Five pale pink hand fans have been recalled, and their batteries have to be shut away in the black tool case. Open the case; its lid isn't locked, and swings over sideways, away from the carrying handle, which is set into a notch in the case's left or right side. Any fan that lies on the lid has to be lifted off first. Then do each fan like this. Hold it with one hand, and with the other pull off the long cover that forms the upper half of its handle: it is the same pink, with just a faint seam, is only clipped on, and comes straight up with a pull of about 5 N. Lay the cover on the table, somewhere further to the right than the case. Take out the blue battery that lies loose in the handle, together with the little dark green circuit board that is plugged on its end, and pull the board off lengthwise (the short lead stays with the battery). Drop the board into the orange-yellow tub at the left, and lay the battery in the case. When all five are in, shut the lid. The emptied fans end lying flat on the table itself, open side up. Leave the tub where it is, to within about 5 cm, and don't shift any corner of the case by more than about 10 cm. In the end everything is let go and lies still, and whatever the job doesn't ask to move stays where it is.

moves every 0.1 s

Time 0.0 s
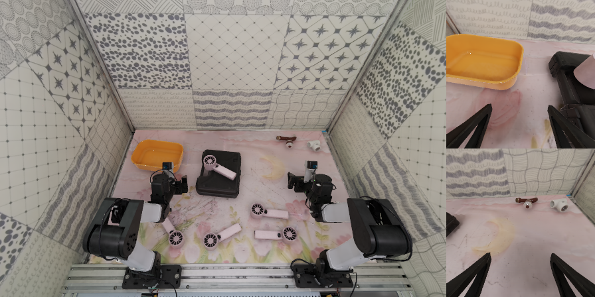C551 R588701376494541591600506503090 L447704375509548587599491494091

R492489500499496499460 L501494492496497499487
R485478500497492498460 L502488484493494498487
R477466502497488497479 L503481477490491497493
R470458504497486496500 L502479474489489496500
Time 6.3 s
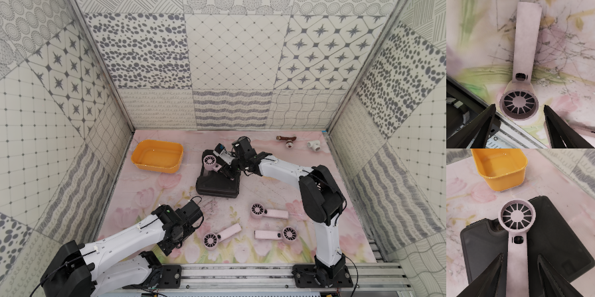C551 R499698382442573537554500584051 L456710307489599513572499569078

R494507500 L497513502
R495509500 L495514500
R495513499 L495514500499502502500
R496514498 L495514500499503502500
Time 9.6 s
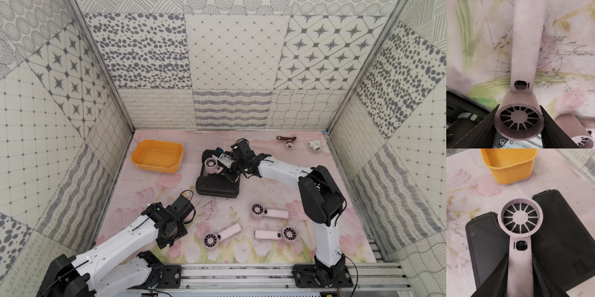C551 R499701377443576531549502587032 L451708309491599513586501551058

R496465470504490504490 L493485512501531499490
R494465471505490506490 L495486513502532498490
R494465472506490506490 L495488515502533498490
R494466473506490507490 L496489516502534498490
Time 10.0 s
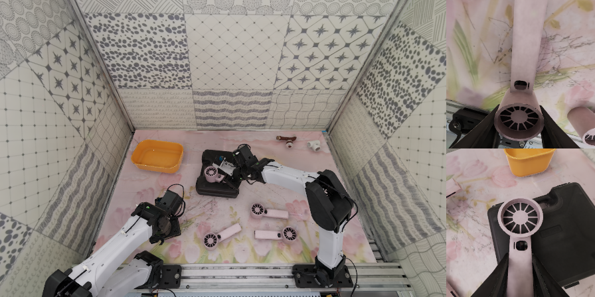C551 R500700366441577524541503591032 L446707311494599513596502527058

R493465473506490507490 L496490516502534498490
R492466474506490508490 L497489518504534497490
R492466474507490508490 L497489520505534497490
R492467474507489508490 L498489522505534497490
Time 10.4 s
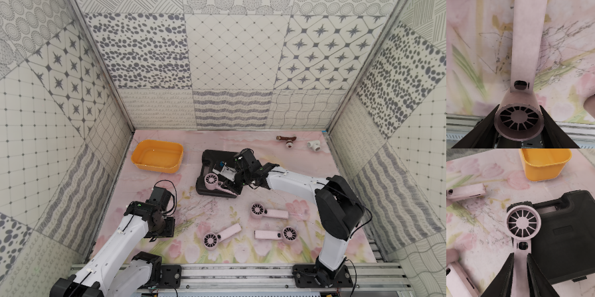C551 R500696357437575521533502594018 L442707313498599511600502500058

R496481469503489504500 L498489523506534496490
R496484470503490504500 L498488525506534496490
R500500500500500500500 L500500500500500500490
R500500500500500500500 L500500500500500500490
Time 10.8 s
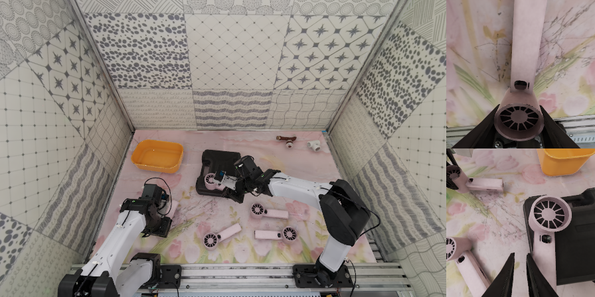C551 R500699349437576514526504597017 L440708314500600508598501481058

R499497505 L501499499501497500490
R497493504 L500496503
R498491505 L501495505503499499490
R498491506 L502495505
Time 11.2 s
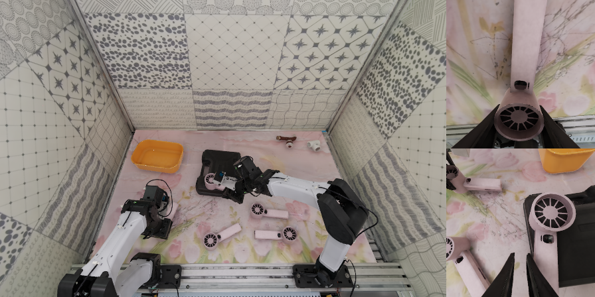C551 R500700349437577513526504597017 L439709313500600506598501482058

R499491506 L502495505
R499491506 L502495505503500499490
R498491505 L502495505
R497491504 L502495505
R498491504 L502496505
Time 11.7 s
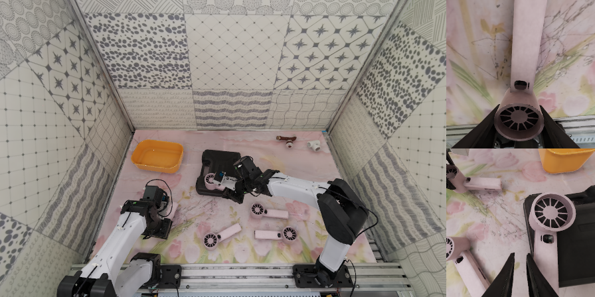C551 R500700349437577513526504597017 L439709313500600507598501482058

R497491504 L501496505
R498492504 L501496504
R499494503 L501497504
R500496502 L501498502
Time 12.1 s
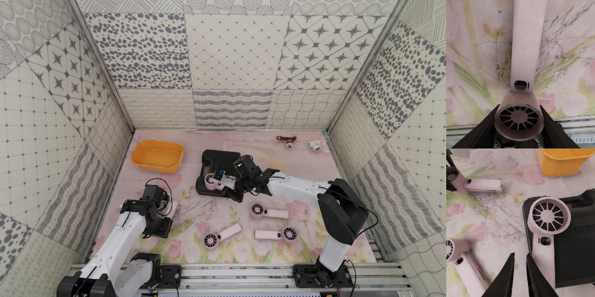C551 R499699350436576514526504597017 L440708314500600509598501482058

R500497501
R500497501
R500497501
R500497501
R500498501
R500488501 L497498504500508499490
R500479500 L495495508501516499490
R502473504501502501500 L494493512501523498490
